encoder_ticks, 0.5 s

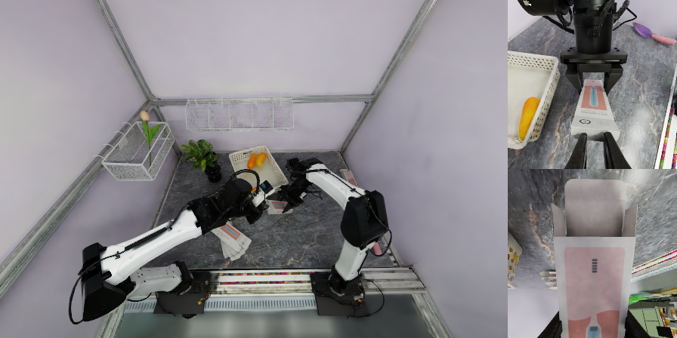R joints 23 109 90 -78 -32 80, 274 -96 135, -29 47 -84, -87 -50 2, 47. L joints -51 74 64 -28 6 5, 228 -13 240, 38 -68 -62, -87 -50 1, 14. Camera -47 22 791, 64 1 -77, 1 -100 0
2304,3290,3077,1156,1682,2960,47,1462,2895,2774,1734,2114,2108,14

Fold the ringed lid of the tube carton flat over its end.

2304,3290,3077,1156,1682,2960,36,1453,2939,2848,1735,2110,2107,20
